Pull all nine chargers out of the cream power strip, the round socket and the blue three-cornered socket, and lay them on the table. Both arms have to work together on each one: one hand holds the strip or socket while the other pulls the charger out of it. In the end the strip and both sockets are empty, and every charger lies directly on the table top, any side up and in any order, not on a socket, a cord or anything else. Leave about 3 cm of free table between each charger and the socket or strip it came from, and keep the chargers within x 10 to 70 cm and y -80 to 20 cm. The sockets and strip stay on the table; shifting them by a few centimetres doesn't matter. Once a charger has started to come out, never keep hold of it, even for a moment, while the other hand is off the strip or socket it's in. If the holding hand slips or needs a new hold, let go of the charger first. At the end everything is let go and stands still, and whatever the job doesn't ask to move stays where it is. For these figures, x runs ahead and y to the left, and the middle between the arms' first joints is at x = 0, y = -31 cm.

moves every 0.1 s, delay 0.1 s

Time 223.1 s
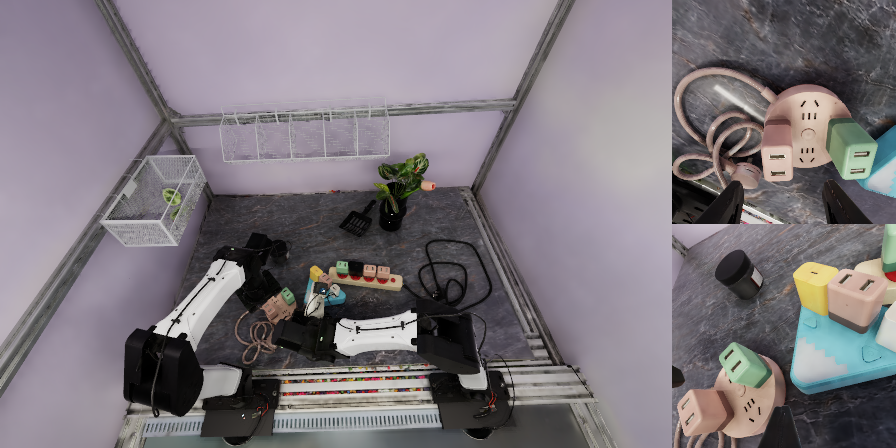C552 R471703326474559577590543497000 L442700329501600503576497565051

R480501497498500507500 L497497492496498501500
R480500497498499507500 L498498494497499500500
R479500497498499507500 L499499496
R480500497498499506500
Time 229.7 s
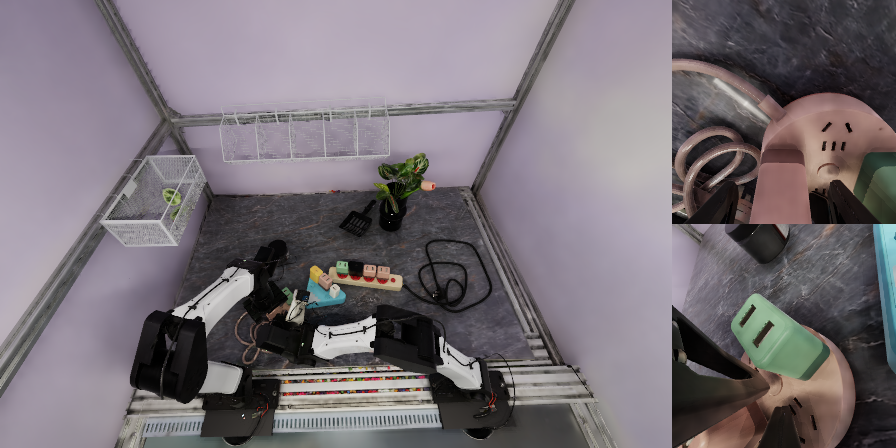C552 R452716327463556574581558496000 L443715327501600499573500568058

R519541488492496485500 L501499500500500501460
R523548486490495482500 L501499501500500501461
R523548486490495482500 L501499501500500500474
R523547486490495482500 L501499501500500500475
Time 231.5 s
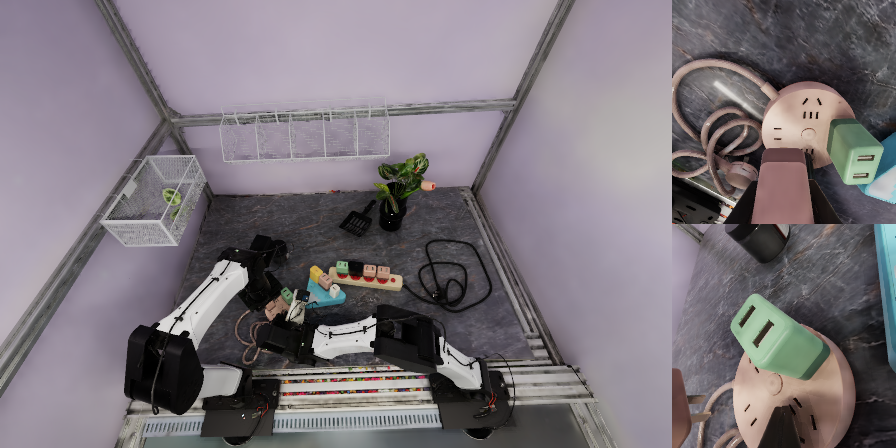C552 R452716327463557574581558496000 L444702328500600502573498568027

R506513497498499495500 L501496501
R505511497498499496500 L502496502
R505511497498499496500 L502496502
R505511497498499496500 L501497502
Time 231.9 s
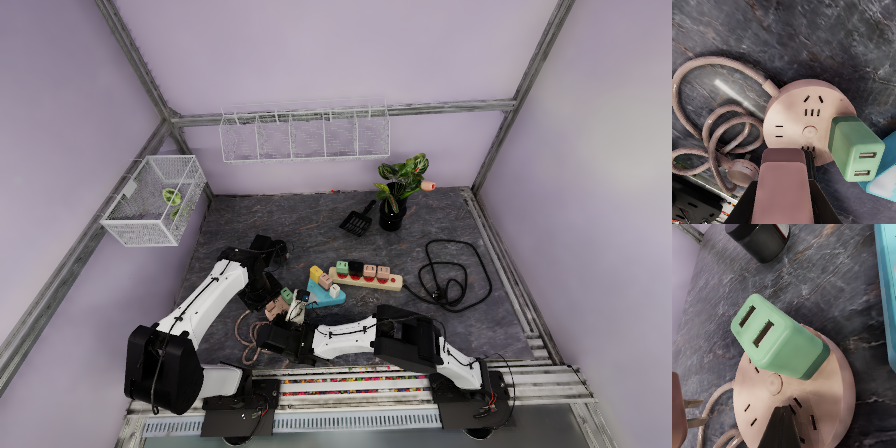C552 R452716327463557574581558496000 L444701328501600501573498568027

R505511497498499496500
R505511497498499495500
R505511497498499495500
R505511497498499495500
R505511497498499495500
R505511497498499495500
R505511497498499495500
R505511497498499495500
R505511497498499495500
R505511497498499495500
R505511497498499495500
R505511497498499495500 L490502511504500503490
R505511497498499495500 L480504521508499506490
R505511497498499495500 L471507528510500508490
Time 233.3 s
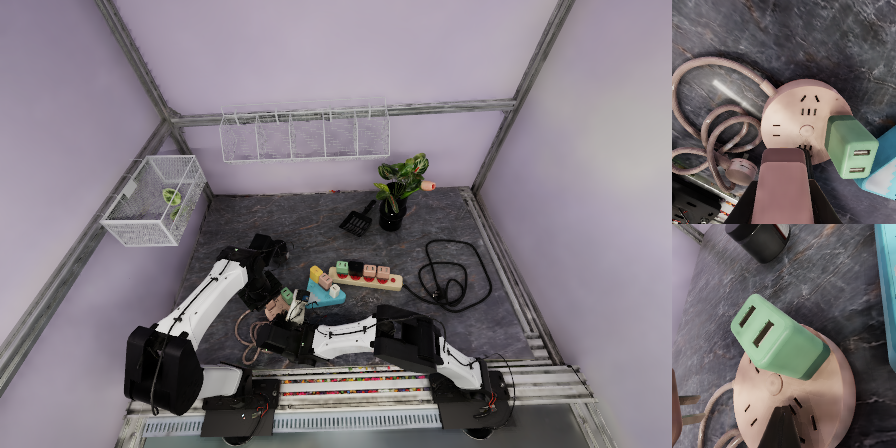C552 R452716327463556574581559496000 L443701329501600503573497568027

R505511497498499495500 L466509531511500510490
R505511497498499495500 L466512529510501511490
R505511497498499495500 L467514526508502512490
R505511497498499495500 L469514523508502512490
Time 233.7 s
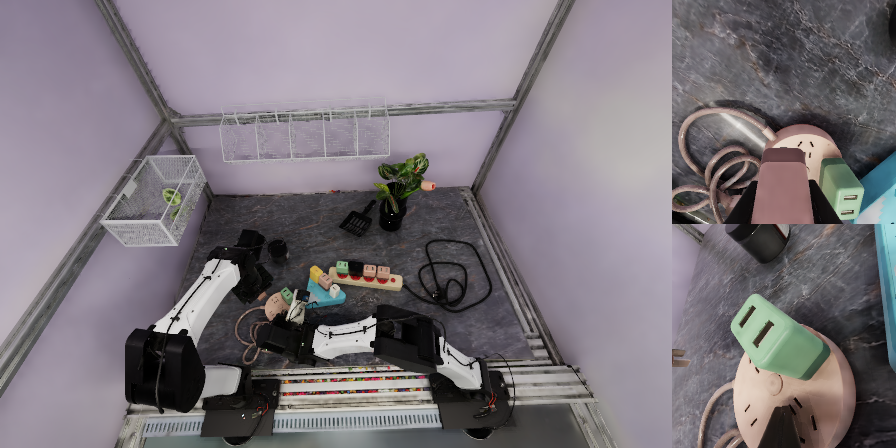C552 R452716327463556574581559496000 L435701337494599514572494569027

R505511497498499495500 L471513522509502513490
R505511497498499495500 L473512521510501513490
R505511497498499495500 L474511520510501513490
R505511497498499495500 L474509521511500513490
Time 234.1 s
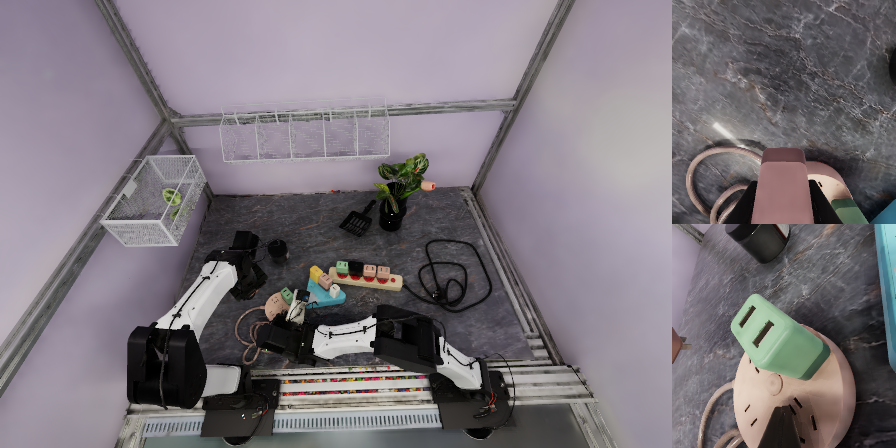C552 R452716327463556574581559496000 L428703342485597521573496568027

R505511497498499495500 L475507520512500514490
R505511497498499495500 L477506519513499514490
R505511497498499495500 L478505518513499514490
R505511497498499495500 L479504518514499514490
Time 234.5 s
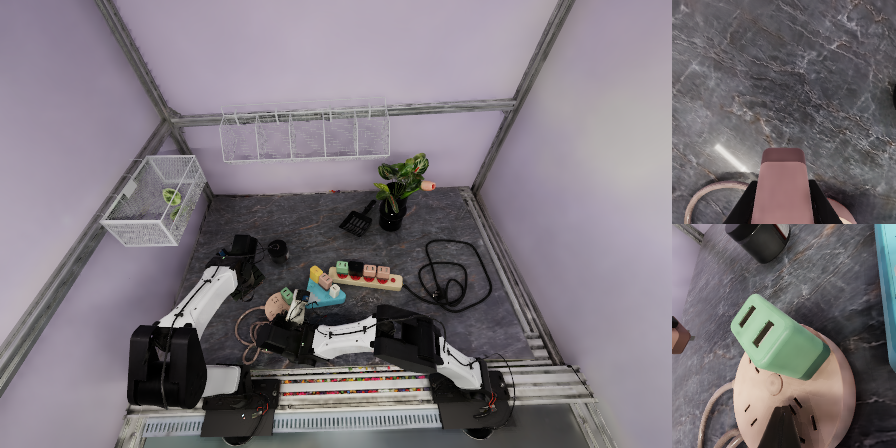C552 R452716327463556574581559496000 L422706345476593529573498568027

R505511497498499495500 L480504518514499514490
R505511497498499495500 L481504517514499513490
R505511497498499495500 L482504518514499513490
R505511497498499495500 L483504518514499513490
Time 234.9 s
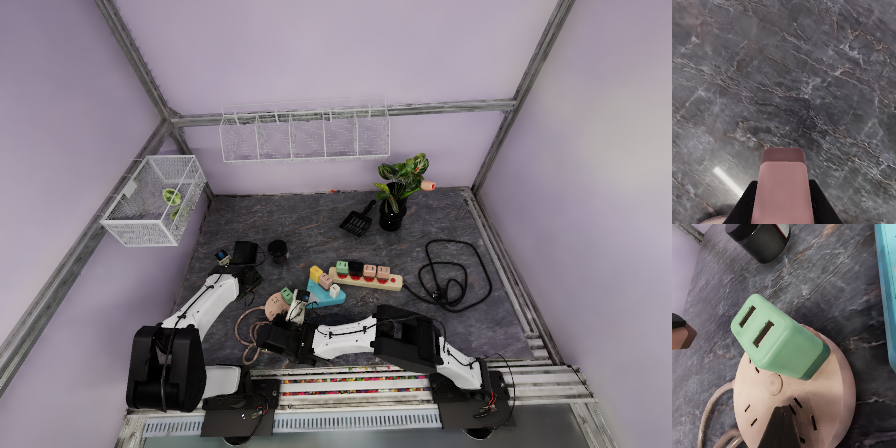C552 R452716327463556574581559496000 L418709348467587537573499568027

R505511497498499495500 L484504517514498513490
R505511497498499495500 L486505516514498512490
R505511497498499495500 L487507514513498512490
R505511497498499495500 L490510511511499511490
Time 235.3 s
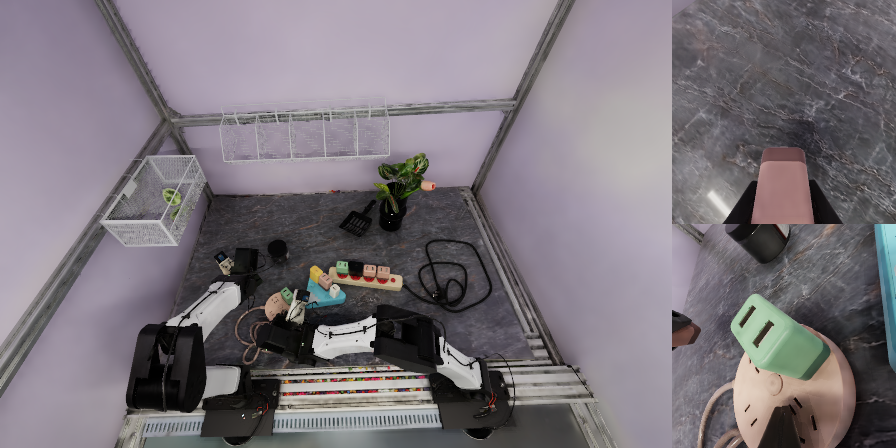C552 R452716327463556574581559496000 L415711350459579545573498569027

R505511497498499495500 L493512508509500509490
R505511497498499495500 L494509507507500507490
R505511497498499495500 L495507505505500506490
R505511497498499495500 L496507504503500505490
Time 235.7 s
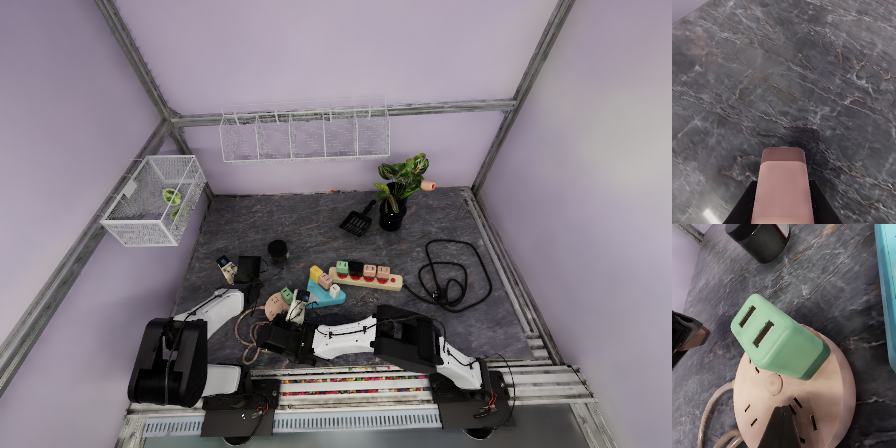C552 R452716327463556574581559496000 L414715351455575549573499568027

R505511497498499495500 L496509501501500504490
R505511497498499495500 L496511498499499504490
R505511497498499495500 L496512497499499504490
R505511497498499495500 L497512496499499503490
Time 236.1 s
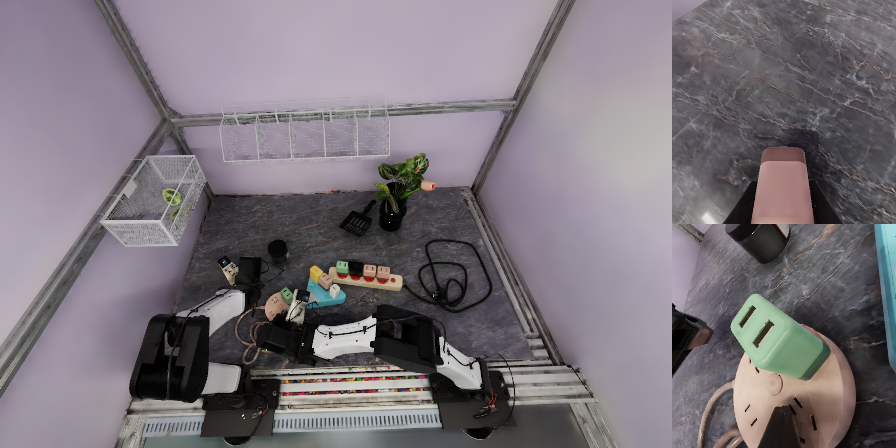C552 R452716327463556574581559496000 L414716352455574550573499568027

R505511497498499495500 L497509497500499503490
R505511497498499495500 L496506499501499503490
R505511497498499495500 L497505500501499503490
R505511497498499495500 L496505499501499503490
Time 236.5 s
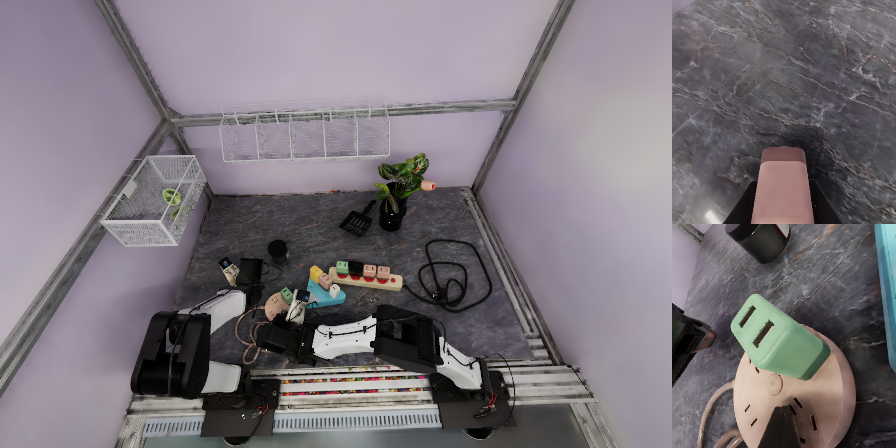C552 R452716327463556574581559496000 L414718351455575549573500568027

R505511497498499495500 L496505499501499503490
R505511497498499495500 L496505499501499503490
R505511497498499495500 L497504500
R505511497498499495500 L498501501
